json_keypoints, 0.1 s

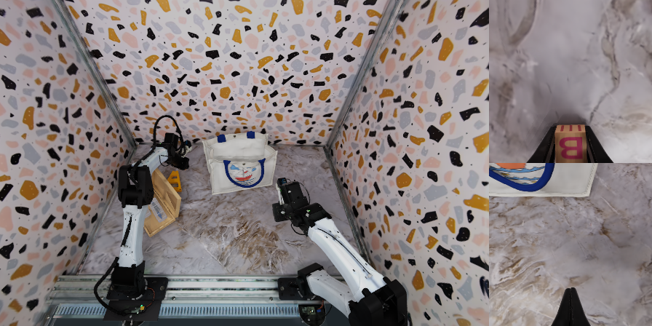R 251 -219 154, 56 11 -82, 21 -98 0, 0. L 577 243 14, 39 -17 -90, -40 -92 0, 27. Camera -148 -63 884, 65 -1 -76, 0 -100 2
{"right": {"points": [183.8, -232.7, 252.4, 248.7, -209.2, 153.7, 252.8, -228.8, 153.8]}, "left": {"points": [529.9, 262.8, 122.7, 567.5, 221.0, 14.1, 586.4, 264.3, 14.3]}}

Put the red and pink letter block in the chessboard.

{"right": {"points": [183.7, -232.7, 252.2, 248.7, -209.2, 153.6, 252.8, -228.8, 153.7]}, "left": {"points": [522.1, 263.2, 124.2, 555.3, 227.1, 12.8, 570.8, 264.4, 12.7]}}
